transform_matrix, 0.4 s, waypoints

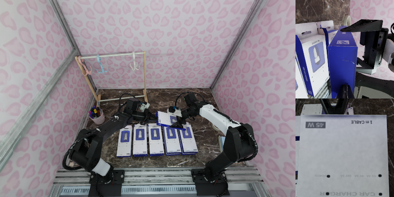R 293 -95 158, 0 74 -67, 100 -1 -1, 89. L 284 11 195, 5 -93 -37, 2 -37 93, 0. Camera -119 65 876, 64 -1 -77, -1 -100 0
right matrix: 0.016 1.000 0.002 0.293 0.674 -0.013 0.739 -0.095 0.739 -0.011 -0.674 0.158; gripper: 0.089
left matrix: 0.999 0.020 0.046 0.284 0.050 -0.366 -0.929 0.011 -0.001 0.930 -0.367 0.195; gripper: 0.000

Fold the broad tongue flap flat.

right matrix: 0.014 1.000 -0.007 0.289 0.666 -0.004 0.746 -0.091 0.746 -0.015 -0.666 0.159; gripper: 0.087
left matrix: 0.999 0.019 0.036 0.282 0.041 -0.364 -0.930 0.010 -0.004 0.931 -0.365 0.194
